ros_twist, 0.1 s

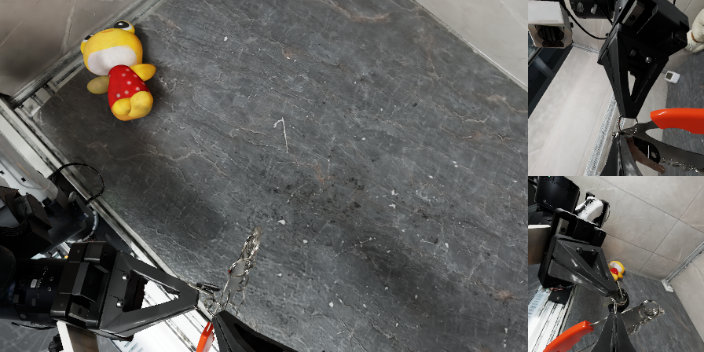R 101 -2 355, 10 98 -19, 92 -2 39, 1. L 89 46 353, 66 -73 17, -7 -29 -96, 2. Camera 145 -2 750, 19 18 -97, 70 -71 0

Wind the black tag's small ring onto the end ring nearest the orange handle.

right_twist: {linear: {x: 0.002, y: 0.000, z: -0.004}, angular: {x: 0.02, y: 0.00, z: -0.04}}
right_gripper: {position: 0.000}
left_twist: {linear: {x: 0.000, y: 0.000, z: 0.000}, angular: {x: -0.02, y: 0.01, z: 0.03}}
left_gripper: {position: 0.000}
